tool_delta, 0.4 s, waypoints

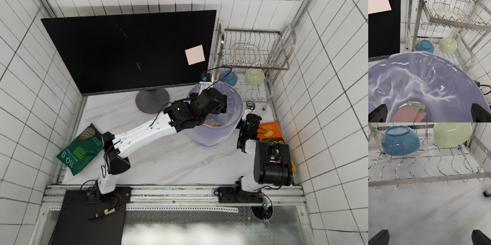R 316 870 527, 13 43 90, 99 1 -15, 93. L 116 629 466, 40 46 79, 91 -28 -30, 92. Camera 955, 0 88 48, 100 0 0

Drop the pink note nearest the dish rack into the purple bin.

R618543463509506498500 L529376423505497510501
